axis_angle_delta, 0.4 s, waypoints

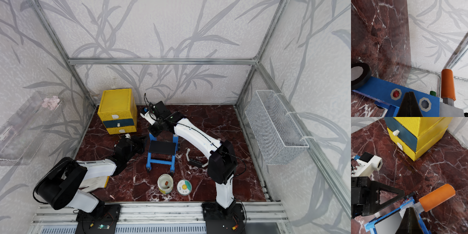R 365 58 219, 37 53 -76, 81 -58 -1, 0. L 359 99 136, 83 -46 -31, 32 -5 95, 0. Camera -119 -61 903, 63 -1 -77, -1 -100 1

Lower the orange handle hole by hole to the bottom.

right position: -0.2 -0.4 0.5; rotation: -0.67 0.68 -0.32 1.6
left position: 0.1 0.1 0.0; rotation: -0.21 -0.11 0.97 0.2
